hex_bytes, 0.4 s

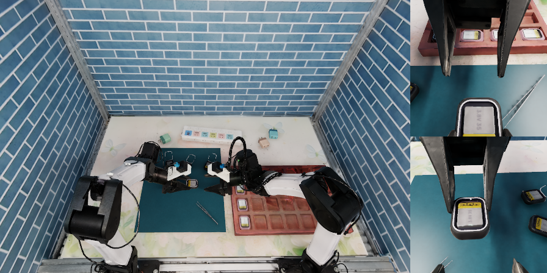R 25 780 412, -92 40 6, 5 -3 100, 55. L -56 776 405, 86 51 1, 2 0 -100, 36. Camera 881, 1 77 64, 100 -2 0

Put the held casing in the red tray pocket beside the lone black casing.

7F780D7FD7EF802802664800800800800800800AF8
